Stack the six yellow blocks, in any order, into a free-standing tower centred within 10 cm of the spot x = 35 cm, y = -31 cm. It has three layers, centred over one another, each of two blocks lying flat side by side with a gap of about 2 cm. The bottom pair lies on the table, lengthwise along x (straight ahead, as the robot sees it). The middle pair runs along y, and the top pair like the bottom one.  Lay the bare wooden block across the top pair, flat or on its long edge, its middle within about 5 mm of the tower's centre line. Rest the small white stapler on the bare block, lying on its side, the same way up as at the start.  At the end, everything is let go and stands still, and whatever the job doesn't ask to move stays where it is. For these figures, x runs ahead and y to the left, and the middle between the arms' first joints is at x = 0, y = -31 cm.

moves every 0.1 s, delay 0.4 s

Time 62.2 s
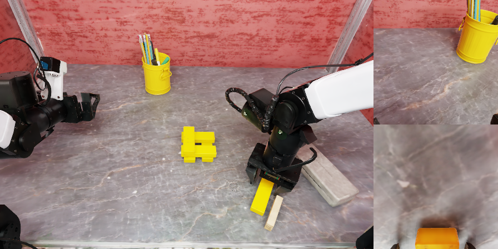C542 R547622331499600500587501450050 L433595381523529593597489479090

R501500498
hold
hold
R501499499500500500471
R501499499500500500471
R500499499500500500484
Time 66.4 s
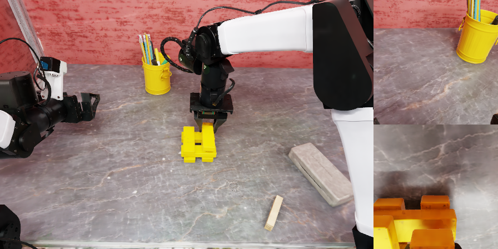C542 R514611367499600500600501498029 L433595381523529593597489479090

R503513498
R503507498
R503504498
R504504497
R504504496
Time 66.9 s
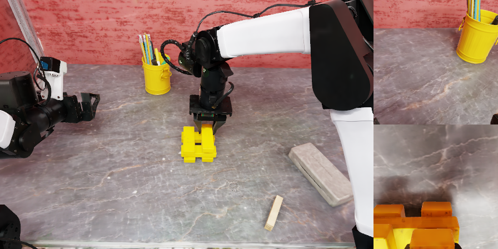C542 R514614368499600501600501498029 L433595381523529593597489479090

R504503497
R502501498
R501499499499501500514
R501499499499500500510
R501499499499500500507
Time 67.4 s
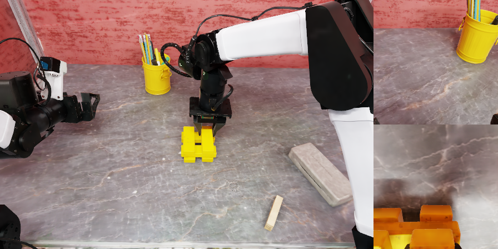C542 R514615367499600500600501498029 L433595381523529593597489479090

hold
hold
hold
R500489499
R499480500
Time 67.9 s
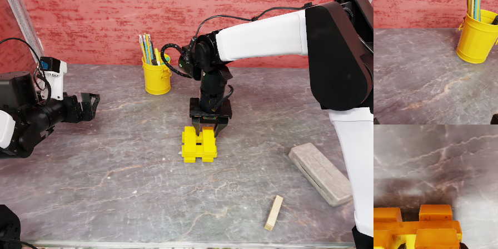C542 R514615367500600500600500499039 L433595381523529593597489479090

R498468501
R496459504
R500461498502507502500
R505466491501514501500
R517475471501518501500
